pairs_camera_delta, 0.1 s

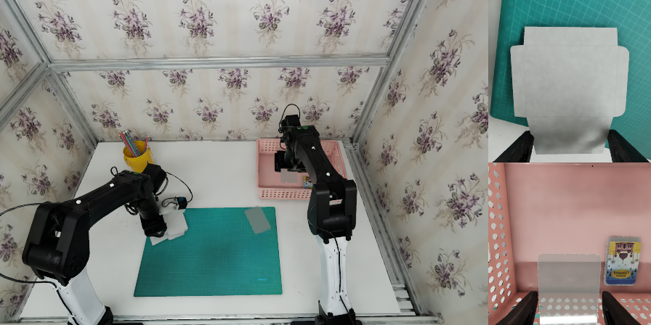R 162 27 990, 2 42 91, 100 2 -4, 60. L -291 211 916, 1 65 76, 40 69 -60, 68. Camera 881, 0 -64 -76

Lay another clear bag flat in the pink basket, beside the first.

R: position x=-1 y=+11 z=+20 rotation rx=+2.4 ry=-0.4 rz=+0.2 grip=-3 | L: position x=+8 y=-7 z=-23 rotation rx=-0.5 ry=+1.4 rz=+2.4 grip=-3
